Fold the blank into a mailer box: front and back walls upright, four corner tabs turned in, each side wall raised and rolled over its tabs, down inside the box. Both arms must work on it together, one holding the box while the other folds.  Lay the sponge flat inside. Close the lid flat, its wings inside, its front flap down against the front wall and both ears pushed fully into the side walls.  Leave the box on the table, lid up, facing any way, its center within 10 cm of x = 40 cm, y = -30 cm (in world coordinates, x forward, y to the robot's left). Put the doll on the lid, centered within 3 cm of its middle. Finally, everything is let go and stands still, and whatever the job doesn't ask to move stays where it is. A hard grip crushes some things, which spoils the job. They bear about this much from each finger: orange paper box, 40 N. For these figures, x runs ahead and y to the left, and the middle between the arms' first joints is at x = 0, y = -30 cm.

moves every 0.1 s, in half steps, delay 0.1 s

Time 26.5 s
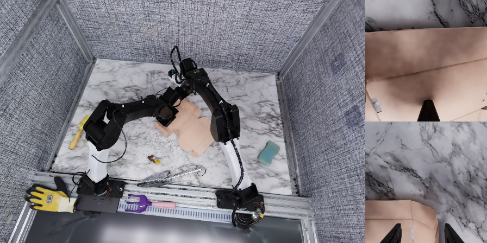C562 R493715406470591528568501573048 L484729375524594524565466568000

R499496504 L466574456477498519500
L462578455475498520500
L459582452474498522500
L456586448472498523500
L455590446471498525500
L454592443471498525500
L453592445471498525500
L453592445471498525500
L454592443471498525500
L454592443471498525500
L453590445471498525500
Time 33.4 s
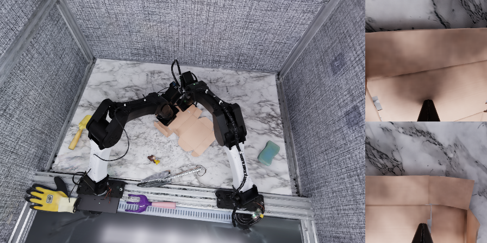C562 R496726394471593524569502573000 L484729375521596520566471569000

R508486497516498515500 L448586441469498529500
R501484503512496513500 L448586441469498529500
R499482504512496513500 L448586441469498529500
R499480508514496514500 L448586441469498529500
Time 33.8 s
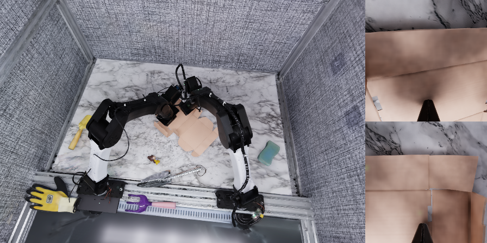C562 R499728392468591527569503572000 L484729375521596520566471569000

R502484501513496511500 L448586441469498529500
R501482503510496508500 L448586441469498529500
R501486503510496508500 L448586441469498529500
R502490501509498510500 L448586441469498529500
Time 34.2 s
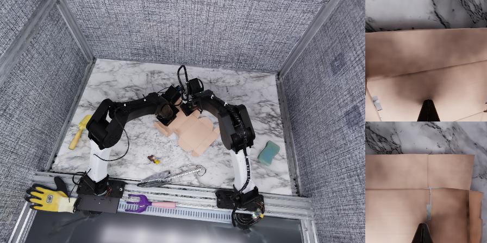C562 R499728392465589530569502572000 L484729375521596520566471569000

R504496495509498510500 L448586441469498529500
R504498495506498507500 L448586441469498529500
R503498497502498505500 L448586441469498529500
R503498497 L448586441469498529500
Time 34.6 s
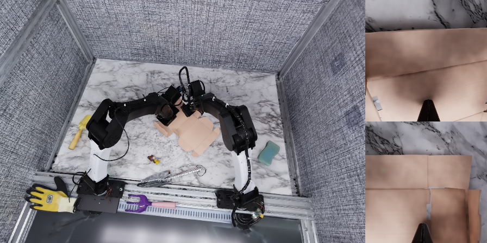C562 R499728391462586534569501573000 L484729375521596520566471569000

R503498497 L448586441469498529500
R503498497 L448586441469498529500
R503498497 L448586441469498529500
R503498497 L448586441469498529500
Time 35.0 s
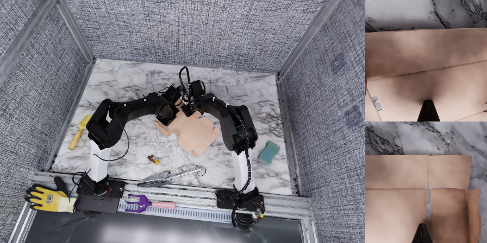C562 R499728391461586534568502573000 L484729375521596520566471569000

R503498497 L448586441469498529500
R503498497 L448586441469498529500
R503498497 L448586441469498529500
R503498497 L448586441469498529500
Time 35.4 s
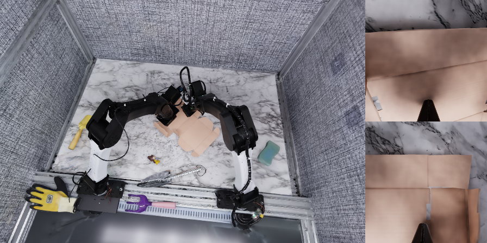C562 R500728391460585534568503573000 L484729375521596520566471569000

L448586441469498529500
L448586441469498529500
L448586441469498529500
L448586441469498529500
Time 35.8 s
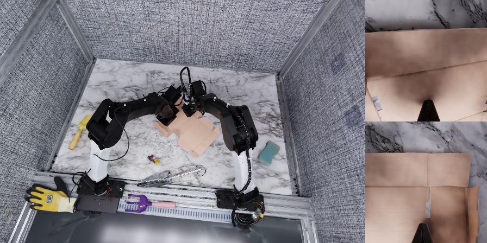C562 R500728391461586534568503573000 L484729375521596520566471569000

L448586441469498529500
L448586441469498529500
L448586441469498529500
R492474510501500498514 L448586441469498529500
R485450516500498496513 L448586441469498529500
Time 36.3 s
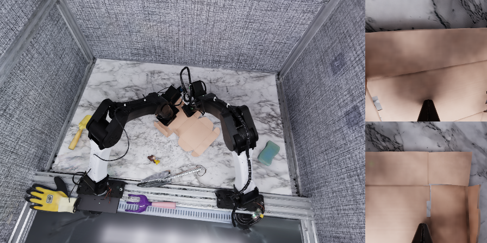C562 R500728391461586533568503573002 L484729375521596520566471569000

R477434532498498493522 L448586441469498529500
R472428545500498494514 L448586441469498529500
R474456554494498493520 L448586441469498529500
R475502553484498492514 L448586441469498529500
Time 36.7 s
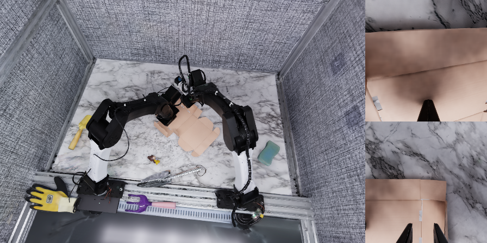C562 R497713398461584537568500573027 L484729375521596520566471569000

R478544550476498490520 L448586441469498529500
R482560545471498491513 L448586441469498529500
R487568527475498492508 L448586441469498529500
R492570516479498494500 L448586441469498529500
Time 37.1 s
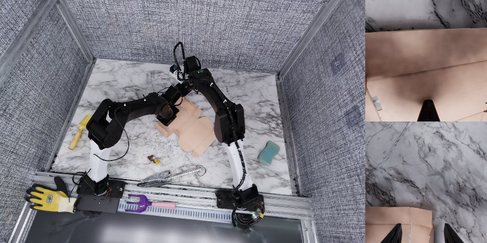C562 R493710409461586535568501574047 L484729375521596520566471569000

R501578492481498495500 L448586441469498529500
R502578490486500497500 L448586441469498529500
R501578487488500497500 L448586441469498529500
R494562498 L448586441469498529500
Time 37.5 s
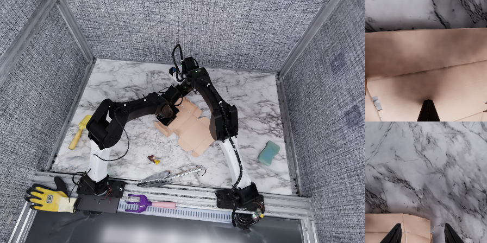C562 R493720410465590526568505574048 L484729375521596520566471569000

R488522515506500507500 L448586441469498529500
R487512516506500507500 L448586441469498529500
R482502508506500507500 L448586441469498529500
R474494501506500507500 L448586441469498529500
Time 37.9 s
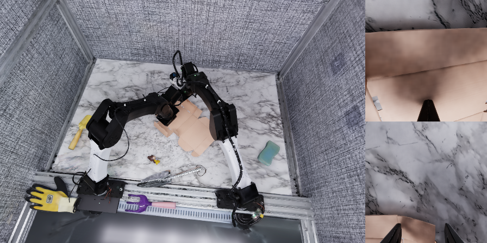C562 R493726409466591524568506573048 L484729375521596520566471569000

R469494492504500506500 L448586441469498529500
R466484489506500507500 L448586441469498529500
R465472491508500507500 L448586441469498529500
R463464490507500505500 L448586441469498529500
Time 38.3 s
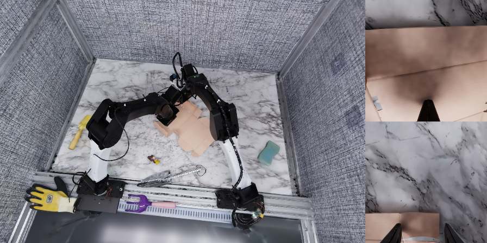C562 R493728407466591524568506573048 L484729375521596520566471569000

R466462489509500506500 L448586441469498529500
R471464486507502505500 L448586441469498529500
R477468482507502505495 L448586441469498529500
R479470487507502505495 L448586441469498529500
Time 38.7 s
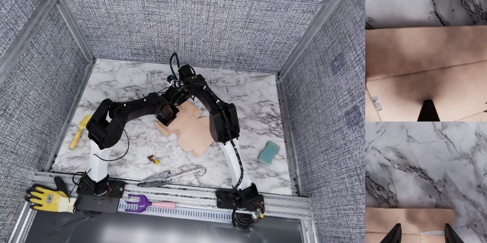C562 R490724404465591524567506574048 L484729375521596520566471569000

R482476491505502504500 L448586441469498529500
R489484500505502504494 L448586441469498529500
R495490507505502504495 L448586441469498529500
R499492508506502502494 L448586441469498529500
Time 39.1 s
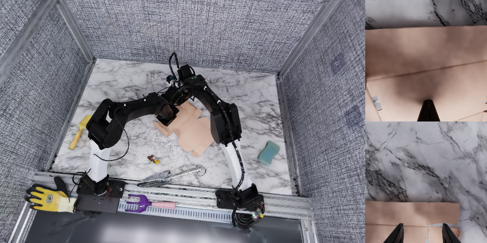C562 R489722401464590524567506574042 L484729375521596520566471569000

R497488512506502502494 L448586441469498529500
R496486511505502504494 L448586441469498529500
R496484511505502504494 L448586441469498529500
R494486510505502504494 L448586441469498529500
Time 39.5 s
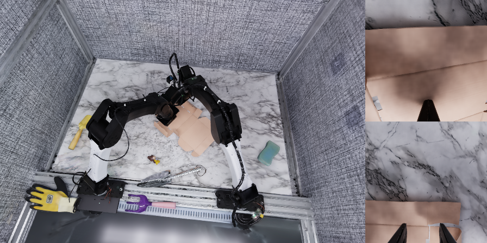C562 R489722401464590524567506574036 L484729375521596520566471569000

R494486510505502504494 L448586441469498529500
R494486510505502504494 L448586441469498529500
R494486510505502504494 L448586441469498529500
R494484510506502502494 L448586441469498529500
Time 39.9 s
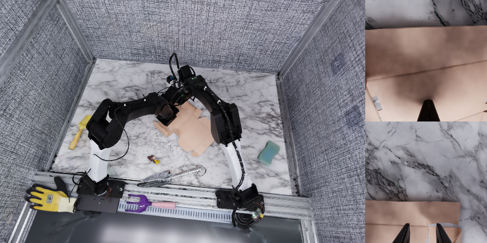C562 R490722401464590524567506574029 L484729375521596520566471569000

R494486509506502502494 L448586441469498529500
R495488507504502501494 L448586441469498529500
R495490507504500501494 L448586441469498529500
R497494503502500501494 L448586441469498529500
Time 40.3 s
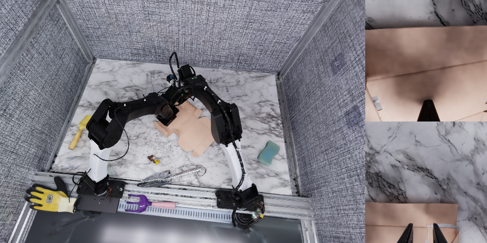C562 R489721402464589526567506574022 L484729375521596520566471569000

R497498503500500500494 L448586441469498529500
R499498502500500500494 L448586441469498529500
R500500500500500500494 L448586441469498529500
R502510494498500499494 L448586441469498529500
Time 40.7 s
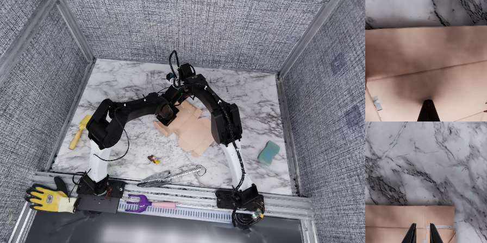C562 R489719403463589528567505574015 L484729375521596520566471569000

R502510494496500499495 L448586441469498529500
R502510494496500499495 L448586441469498529500
R502510494 L448586441469498529500
R502510494 L448586441469498529500
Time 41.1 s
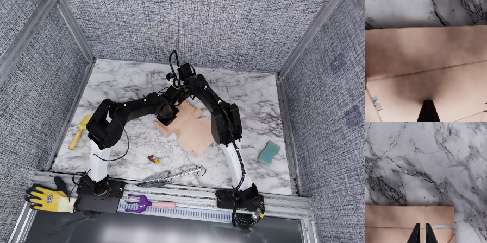C562 R489719403463589528567505574006 L484729375521596520566471569000

R502510494 L448586441469498529500
R502510494 L448586441469498529500
R502510494 L448586441469498529500
R501508496498500499495 L448586441469498529500
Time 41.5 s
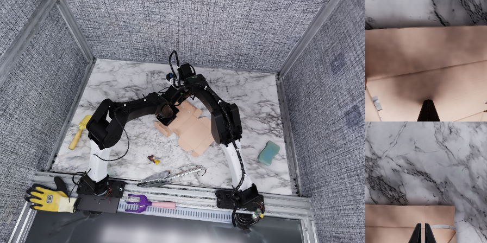C562 R489719403463589527567505574005 L484729375521596520566471569000

R501508496498500499495 L449586439469498529500
R501506498 L448586441469498529500
L448586441469498529500
L448586441469498529500
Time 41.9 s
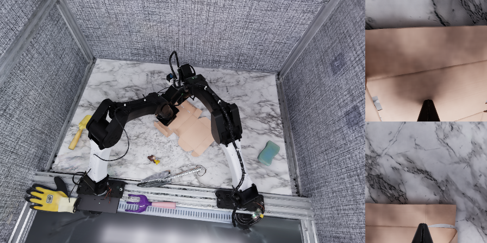C562 R489720402463589526567506574000 L484729375521596520566471569000

R500502500500500500507 L448586441469498529500
L448586441469498529500
L448586441469498529500
L448586441469498529500
L448586441469498529500
L448586441469498529500
L448586441469498529500
L448586441469498529500
L448586441469498529500
R500490517498500510532 L448586441469498529500
R500482532495502517532 L448586441469498529500
R502482544490502531536 L448586441469498529500
R508494544485504537518 L448586441469498529500
R510522523478502539522 L448586441469498529500
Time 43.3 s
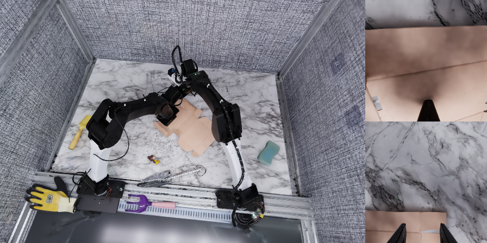C562 R489715408455585528568511573042 L484729375521596520566471569000

R504536512476500538514 L448586441469498529500
R492542503483498528508 L448586441469498529500
R484538502491496518500 L448586441469498529500
R484528502496496511500 L448586441469498529500
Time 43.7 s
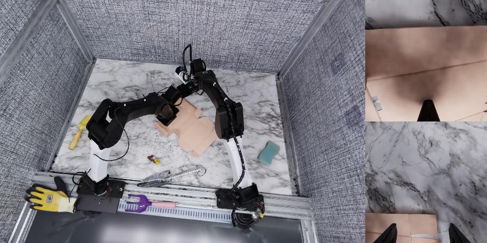C562 R493719411445580522567528569058 L484729375521596520566471569000

R488528502499496508500 L448586441469498529500
R491536501498498506500 L448586441469498529500
R493542497 L448586441469498529500
R493534497 L448586441469498529500
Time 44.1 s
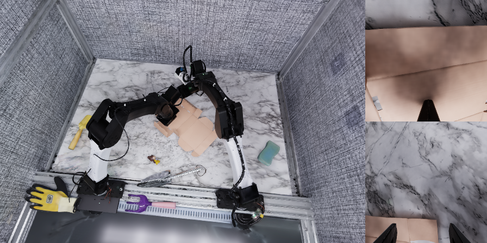C562 R492721411442579522566529569058 L484729375521596520566471569000

R492532499 L448586441469498529500
R492530499 L448586441469498529500
R494526500 L448586441469498529500
R494522500 L448586441469498529500
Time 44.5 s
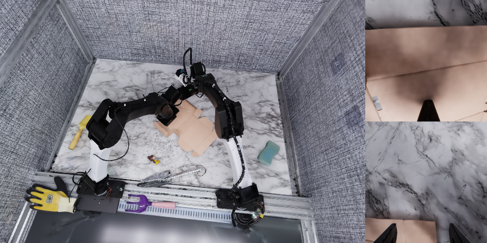C562 R492724411442579522566530569058 L484729375521596520566471569000

R494518500 L448586441469498529500
R494516500 L448586441469498529500
R494516498 L449586439469498529500
R494516498 L448586441469498529500
